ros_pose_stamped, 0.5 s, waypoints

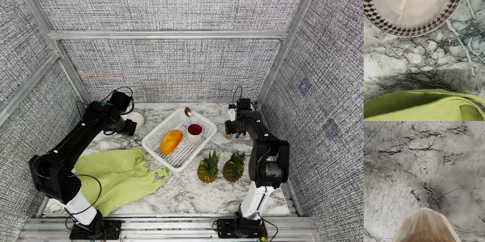R 447 -324 106, 43 6 -90, 13 -99 0, 50. L 373 219 206, 37 12 -92, -11 -98 -17, 88. Camera -125 -58 868, 64 0 -77, -1 -100 0
right_pose: {position: {x: 0.4466, y: -0.3239, z: 0.1059}, orientation: {x: -0.972, y: -0.063, z: -0.224, w: 0.015}}
right_gripper: {position: 0.0497}
left_pose: {position: {x: 0.3730, y: 0.2192, z: 0.2056}, orientation: {x: -0.977, y: 0.071, z: -0.185, w: 0.074}}
left_gripper: {position: 0.0877}

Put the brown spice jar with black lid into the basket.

right_pose: {position: {x: 0.4262, y: -0.2686, z: 0.2257}, orientation: {x: -0.973, y: 0.018, z: -0.230, w: -0.004}}
right_gripper: {position: 0.0079}
left_pose: {position: {x: 0.3731, y: 0.2191, z: 0.2057}, orientation: {x: -0.978, y: 0.071, z: -0.184, w: 0.075}}
left_gripper: {position: 0.0886}
